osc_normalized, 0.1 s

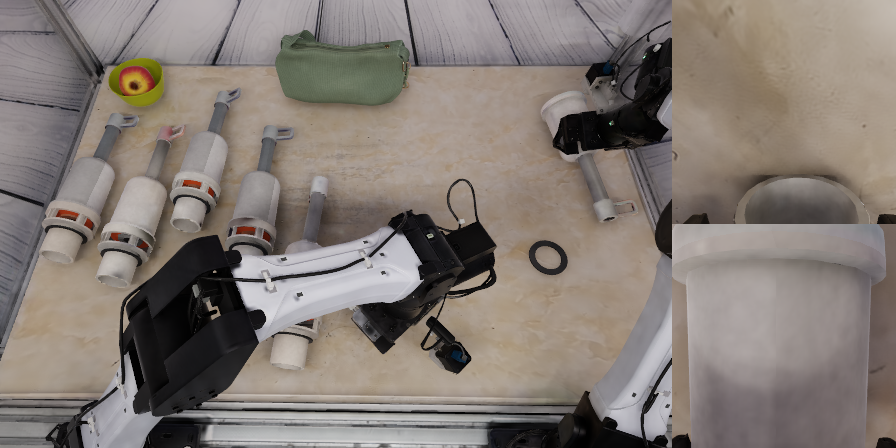R 530 -447 45, 43 5 -90, 13 -99 0, 85. L 189 -79 35, 0 1 -100, -67 74 1, 74. Camera 5 1 695, 47 2 -88, 1 -100 -1

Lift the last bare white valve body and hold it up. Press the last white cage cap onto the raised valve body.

[0.000, 0.000, 0.000, 0.000, 0.000, 0.000, -1.00, 0.003, 0.000, 0.000, 0.000, 0.000, 0.000, -0.72]
